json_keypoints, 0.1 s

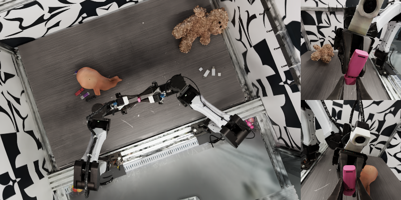R 249 -7 273, 4 100 -6, 97 -2 25, 19. L 254 7 244, -2 -100 -2, -100 2 3, 19. Camera 172 -28 1389, 5 -1 -100, -34 -94 0
{"right": {"points": [244.2, -127.0, 280.5, 230.0, -7.0, 267.8, 267.6, -7.8, 277.5]}, "left": {"points": [256.1, 127.1, 245.7, 234.3, 7.5, 244.3, 273.3, 6.8, 243.0]}}

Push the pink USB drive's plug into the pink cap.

{"right": {"points": [243.9, -127.9, 272.1, 229.6, -8.0, 264.3, 261.2, -8.2, 268.8]}, "left": {"points": [255.9, 127.5, 245.9, 238.8, 7.6, 244.9, 271.6, 7.4, 244.3]}}
